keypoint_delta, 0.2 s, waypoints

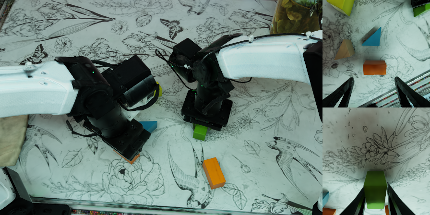R 106 682 395, 1 100 -1, 95 -1 -31, 41. L -77 629 331, 13 98 15, 79 -1 -61, 83. Camera 701, 1 83 55, 100 -1 0

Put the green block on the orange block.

R499500502539499487462500512 L501499500503501499494501502
